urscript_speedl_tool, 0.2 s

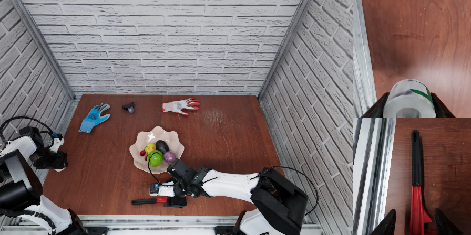R -33 824 249, -56 83 -6, -7 2 100, 48. L -514 811 385, -1 99 16, 100 1 1, 53. Camera 870, 1 77 63, 100 -1 0

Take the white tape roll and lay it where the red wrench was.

speedl(in_tool([-0.006, -0.001, 0.093, 0.01, -0.01, 0.02]), a=5) # right
rq_move(120) # right
speedl(in_tool([-0.025, 0.009, 0.082, -0.01, -0.01, 0.00]), a=5) # left
rq_move(165) # left
